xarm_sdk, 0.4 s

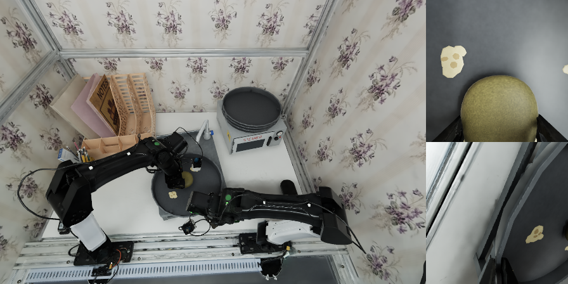R 106 -84 111, 35 21 -91, 77 49 41, 5. L 242 20 109, 3 -27 -96, -99 -16 2, 68. Camera -151 -71 844, 62 -6 -78, -7 -100 2
right.set_servo_cartesian([105.8, -83.7, 111.5, 155.7, 0.9, 122.4])
right.set_gripper_position(46)
left.set_servo_cartesian([241.9, 19.8, 108.6, 178.9, -15.8, -80.3])
left.set_gripper_position(660)

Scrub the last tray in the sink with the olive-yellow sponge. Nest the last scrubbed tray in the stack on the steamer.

right.set_servo_cartesian([105.9, -83.5, 111.4, 155.8, 1.0, 122.4])
right.set_gripper_position(0)
left.set_servo_cartesian([268.6, 65.3, 102.8, 181.0, -14.8, -80.7])
left.set_gripper_position(267)
